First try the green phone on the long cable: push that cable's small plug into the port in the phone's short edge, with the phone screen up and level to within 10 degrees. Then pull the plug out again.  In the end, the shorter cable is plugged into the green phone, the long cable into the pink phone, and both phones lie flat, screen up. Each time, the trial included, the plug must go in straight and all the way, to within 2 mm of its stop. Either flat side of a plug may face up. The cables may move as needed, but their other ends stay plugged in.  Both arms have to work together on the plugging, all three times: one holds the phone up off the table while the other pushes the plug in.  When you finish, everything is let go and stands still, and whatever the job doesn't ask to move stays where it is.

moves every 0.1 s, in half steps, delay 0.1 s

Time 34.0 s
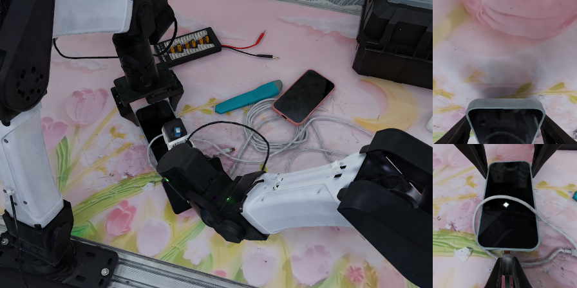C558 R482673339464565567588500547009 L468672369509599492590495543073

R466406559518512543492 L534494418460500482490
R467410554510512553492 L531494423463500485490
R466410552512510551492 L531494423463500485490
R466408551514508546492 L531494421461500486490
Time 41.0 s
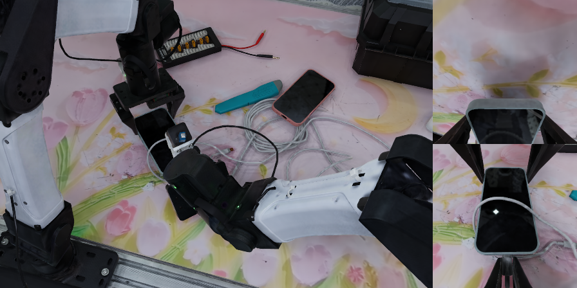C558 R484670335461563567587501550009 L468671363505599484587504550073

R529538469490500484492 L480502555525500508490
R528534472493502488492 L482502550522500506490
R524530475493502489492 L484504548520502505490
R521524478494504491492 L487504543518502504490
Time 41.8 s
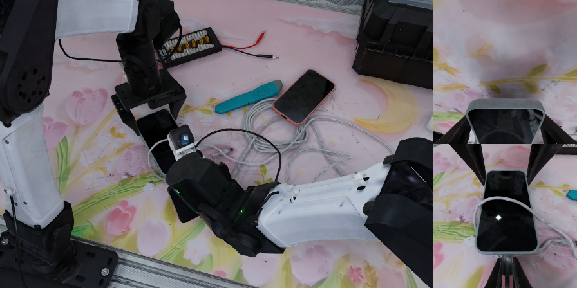C558 R485669335461562568587501549009 L469670362507598483587502549073

R518526483493502489492 L481506544519500507490
R518526483493502489492 L481506544519500507490
R518526483493502489492 L481506544519500507490
R518528483493502489492 L481506544519500507490
R518526483493502489492 L481506544519500507490
R508524498494502491492 L482506542518500506490
R501522510495502491492 L484506540518500506490
R495520520496504493492 L485506537516500504490
R491520527497504495492 L485506537516500504490
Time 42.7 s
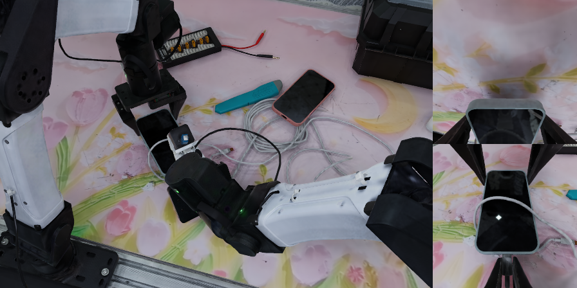C558 R484669335462563567587501549009 L469670362508598483588502548073

R489518530 L486506533514500505490
R489514530 L488506526511500503490
R490512523 L491506521509498502490
R494512516 L489504522509498504490
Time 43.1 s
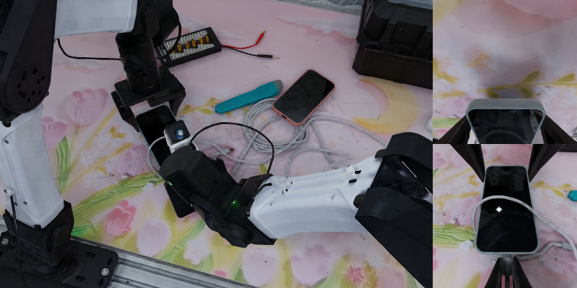C558 R484671337464565567588499548009 L468671365507599487588500547073

R498516509498500499492 L489504522509496504490
R501518504 L488504524510496506490
R504522501497500497492 L484504525510496506490
R504522501 L484504525510496506490
R504522501 L486504524510496506490
R504522501 L485504523510496506490
R504522501 L485504523510496506490
R504520501 L484504525510496506490
R504520501 L485504523510496506490
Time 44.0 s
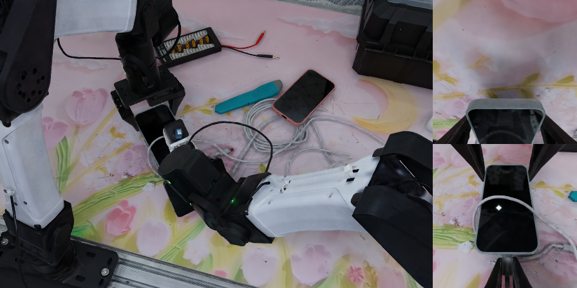C558 R483671337464565567588499548009 L468671365506599488588500547073

R506518498 L487502522510496506490
R506516498497500495492 L489502520509496504490
R508516498495500495492 L489502520509496504490
R520534480491498488492 L478500535515494510490
R529550463485494481492 L468496552523490517490
R540564448481492474492 L458494567531486523490
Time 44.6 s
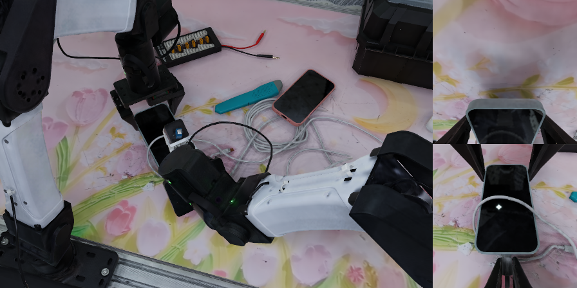C558 R483671338463565567588499548009 L468671365506599488588501548073

R551576435475490467492 L449490580538484527490
R553578434474490465492 L450490584538486527490
R552578432474490465492 L452490583540490525490
R551574435475490467492 L454490585539492523490
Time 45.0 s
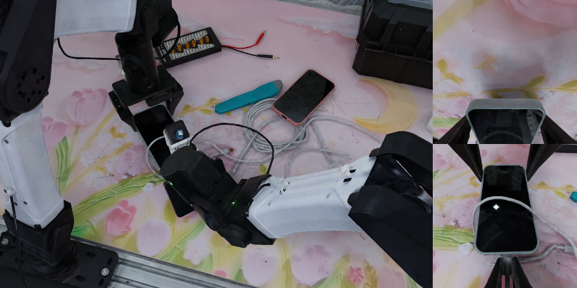C558 R483671338463564567587500549009 L467671365504599487586503550073

R552574432475492467492 L456490584539492523490
R552572432474492465492 L456490584539492523490
R548560440478494471492 L466494573534496518490
R543548445483496476492 L473496563528498513490
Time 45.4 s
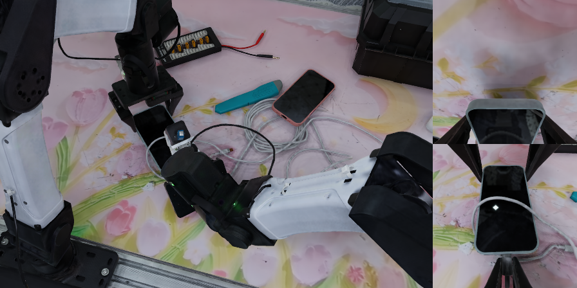C558 R483671337462564567587500549009 L467671365504599487586503551073

R540540448486496479492 L478498556525500510490
R538540450486498479492 L476498556525500510490
R536538455487498481492 L479498553525500508490
R533536460487500483492 L482500550522502506490
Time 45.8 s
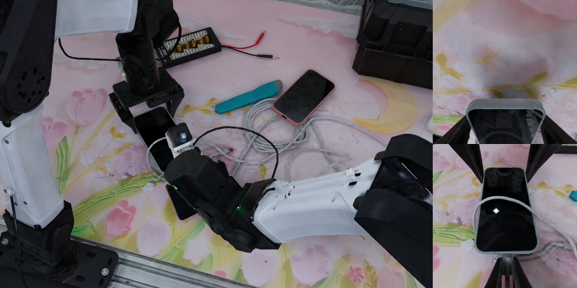C558 R484671336461563567587501549009 L467671364504599485586504551073

R531532463490500484492 L486502547520502505490
R528526466490500486492 L487502543518502504490
R527522468493502488492 L489504538517504502490
R523518471493502489492 L492504533515504500490
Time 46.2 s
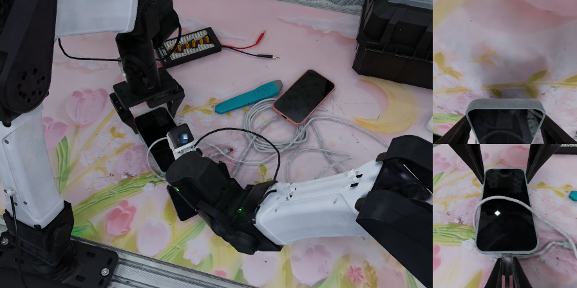C558 R484670336460562568587502549009 L468671363505599485587503550073

R522518473493502489492 L490504534515504502490
R522518473493502488492 L488506534515502502490
R522520475493502488492 L488506534516502504490
R522520475493502488492 L488506534516502504490
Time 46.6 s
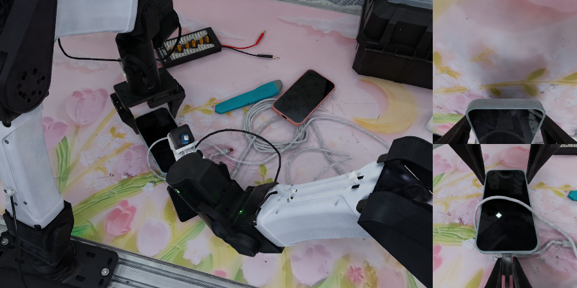C558 R484670335460561568587502549009 L468671363506599484587502549073

R522520475493502488492 L487506535516500504490
R522520475493502488492 L487506535516500504490
R522520475493500488492 L487506535516500504490
R520520476493500488492 L487506535516500504490
R520520476493500488492 L487506535516500504490
R512518491493502489492 L488506532513502503490
R505514505493502489492 L490506532513502503490
R499514513494502491492 L491506529513502503490
R495512520496502493492 L491506527511500501490
R493510520497502495492 L492506523509500502490
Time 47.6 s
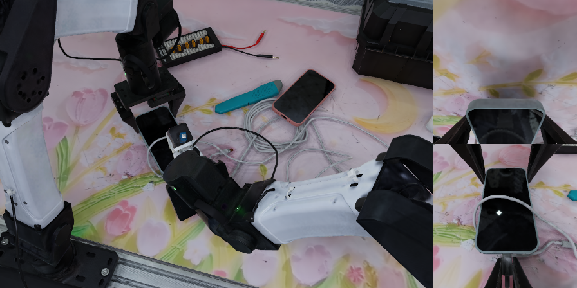C558 R484671336462563568588501548009 L468671364507599486588501548073

R491506521 L493504514506500500490
R494504516 L495504512
R498506507 L495504512504500501490
R502508499497500497492 L493504512505498503490
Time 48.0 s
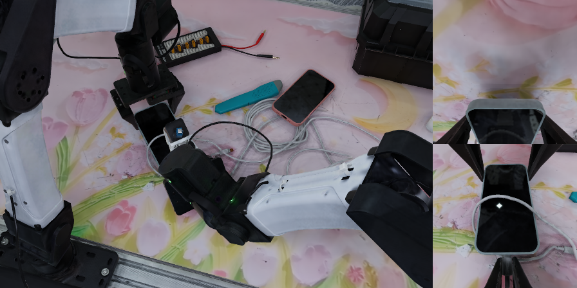C558 R483672338464564567588500548009 L468671366506599489588500548073

R505512495497498495492 L492502515505498503490
R508514490495498495492 L490502515507498504490
R506514492495498495492 L490502515507498504490
R506514492497500495492 L489502513505498505490
R507512494497500495492 L489502513505498505490
R507512494 L490502515505498505490
R506512492 L490502515505498505490
R506512492 L489502513505498505490
R506512492 L489502513505498505490
R506512492 L490502515505498505490
R518530474491496488492 L479498530515494510490
R530548457484494479492 L467494548523490517490
R544564439478490473492 L455492566531486523490
R553576426474490465492 L448488578536484528490
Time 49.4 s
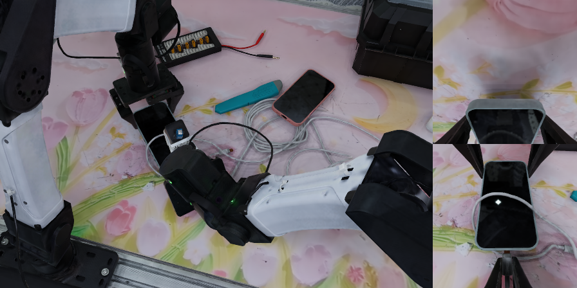C558 R487678333467572562586495551009 L464671372500600498586501550074

R530536457485494481492 L470490543523488517490
R517516477489496490492 L493496504506494507490
R517516479492498492492 L506502484
R517516479492498492492 L510502477493500496490
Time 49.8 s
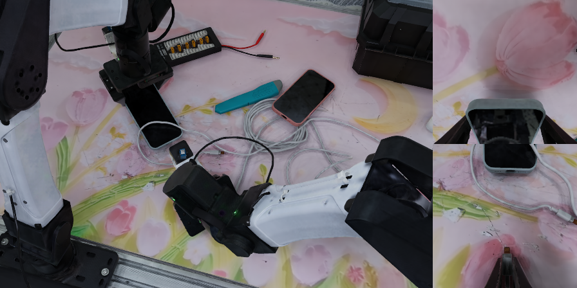C558 R489680330469574560585493552009 L459669380490599511583502555074

R517518479492498492492 L514502476492500494490
R510502489498500499492 L525506460484504488490
R503490497502502506492 L532508448477508483490
R499480502505504509492 L532510442474508482490
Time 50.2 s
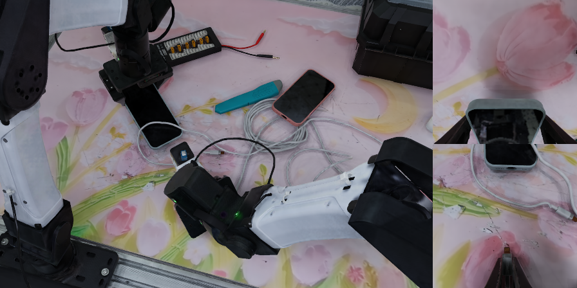C558 R489680330469574560585493552009 L459669380491599510583502555073

R495480503505504509492 L527510447477508485490
R491476506507506511492 L525510448478510487490
R489470511507506512492 L523510448478510487490
R487464514508506514492 L523510446478510487490
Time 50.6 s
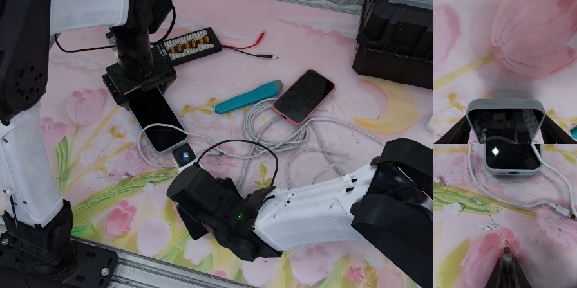C558 R490680329469574560585493552009 L462670377497600505584500554073

R486460516510508516492 L523512446478510487490
R482454519511508520492 L521512447477510490490
R481448522514508521492 L520512445477510490490
R479446522514508521492 L519512447477508490490
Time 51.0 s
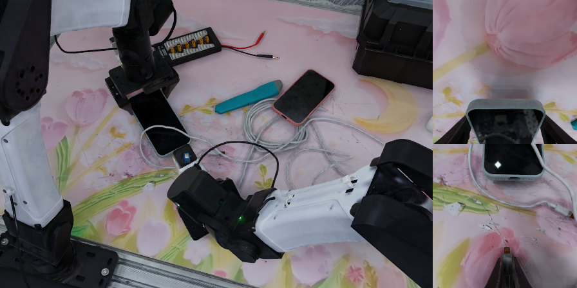C558 R490680329469573560585494552009 L464670374501600501585499552073

R479446522514508521492 L516510452479508491490
R478446525513508519492 L511510458481506493490
R478446525513508519492 L510512460484506494490
R478446525513508519492 L508512461484506496490
